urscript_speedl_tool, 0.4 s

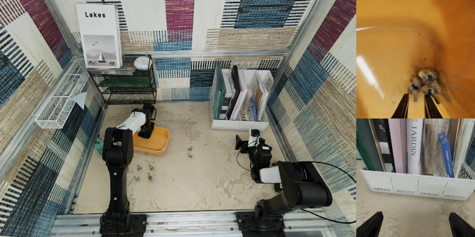R 358 781 490, 0 22 97, 100 -3 1, 89. L -198 865 559, -8 99 15, 27 -12 95, 23. Camera 891, -1 78 62, 100 1 0

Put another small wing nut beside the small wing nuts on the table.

speedl(in_tool([0.000, 0.000, 0.000, 0.00, 0.00, 0.00]), a=5) # right
rq_move(0) # right
speedl(in_tool([0.000, 0.002, -0.002, -0.01, 0.00, 0.00]), a=5) # left
rq_move(187) # left
